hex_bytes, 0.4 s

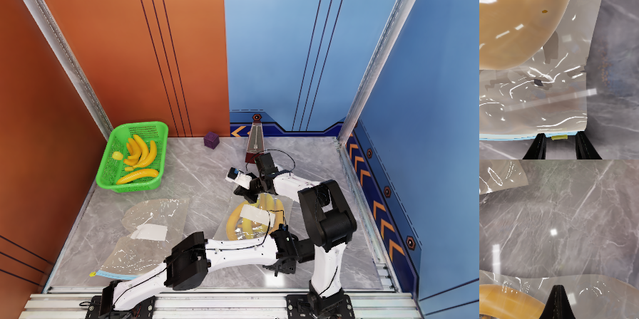R -14 803 514, -70 68 19, 25 -2 97, 0. L 126 866 268, 4 98 21, 98 0 -21, 29. Camera 880, 0 76 65, 100 0 0

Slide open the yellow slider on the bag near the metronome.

8018008008027F07F9FFF7F87F17FC80B8057F0FFF
